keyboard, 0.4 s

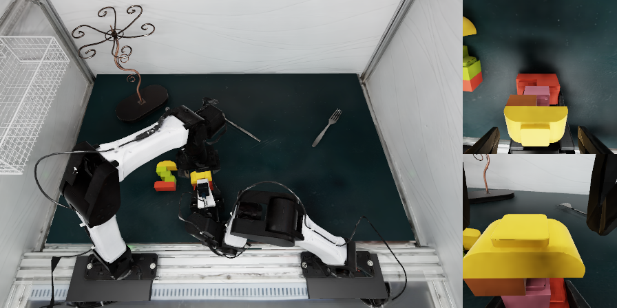R -94 824 356, -15 14 98, 99 -2 16, 46. L -103 752 369, 1 100 -3, 99 -1 17, 77. Camera 861, -1 87 50, 100 1 0

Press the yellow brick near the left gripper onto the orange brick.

R> x5 L> a48 r16 w19 i1 x9
